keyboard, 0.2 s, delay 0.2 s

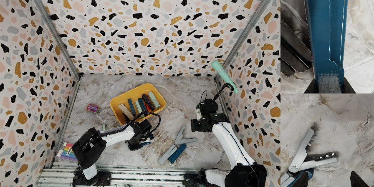R 332 846 345, 1 97 24, 100 -1 -3, 58. L -43 950 272, -3 100 -3, 27 -2 -96, 31. Camera 986, 0 82 57, 100 1 0

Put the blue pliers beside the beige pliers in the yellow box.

L> a1 f2 s1 j1 x31
